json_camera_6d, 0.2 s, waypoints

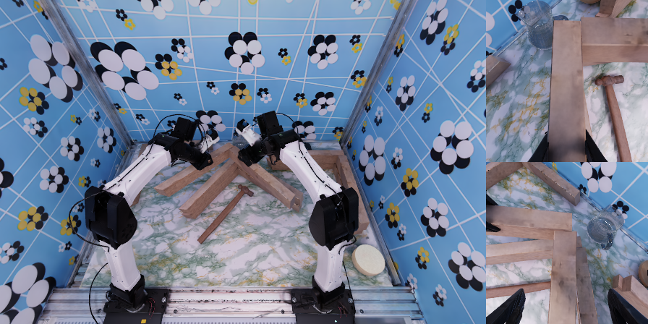R 20 -40 857, -45 9 89, 70 -58 42, 79. L -138 -7 885, 41 20 89, 70 56 -44, 29. Camera 882, -1 -64 -77
{"right": {"position": [0.020, -0.040, 0.857], "rotation": [-0.556, -0.806, -0.201, 0.696, -0.584, 0.418], "gripper": 0.079}, "left": {"position": [-0.138, -0.007, 0.885], "rotation": [0.586, -0.805, -0.090, 0.702, 0.560, -0.441], "gripper": 0.029}}

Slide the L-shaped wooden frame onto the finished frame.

{"right": {"position": [0.028, -0.025, 0.868], "rotation": [-0.576, -0.805, -0.138, 0.705, -0.576, 0.413], "gripper": 0.080}, "left": {"position": [-0.129, -0.022, 0.863], "rotation": [0.543, -0.823, -0.170, 0.690, 0.552, -0.468], "gripper": 0.000}}
